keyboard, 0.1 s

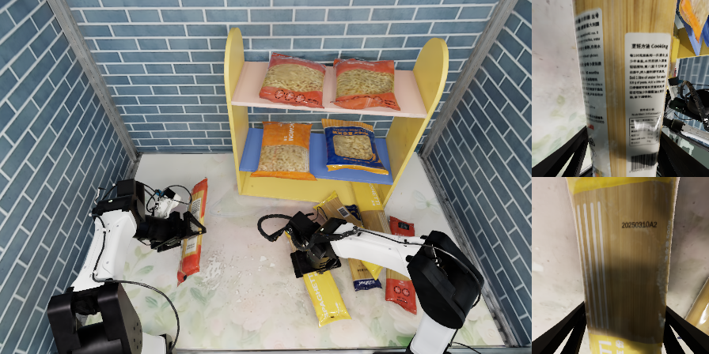R 131 850 370, -1 99 16, 97 -3 24, 79. L -202 717 399, 61 75 26, 77 -63 3, 79. Camera 882, 0 77 64, 100 1 0

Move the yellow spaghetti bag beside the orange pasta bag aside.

R> a25 f2 e1 x11 L> x11
